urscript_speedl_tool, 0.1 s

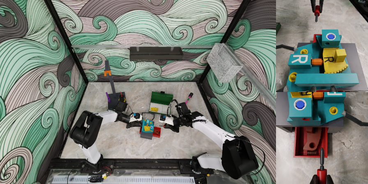R 189 790 353, -55 83 13, 19 -3 98, 11. L 12 799 371, 87 47 -15, -17 2 -98, 20. Camera 879, 0 77 64, 100 0 0

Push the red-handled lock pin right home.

speedl(in_tool([0.029, -0.028, 0.014, 0.00, 0.02, -0.03]), a=5) # right
rq_move(254) # right
speedl(in_tool([0.005, -0.001, 0.000, 0.00, 0.00, 0.00]), a=5) # left
rq_move(201) # left
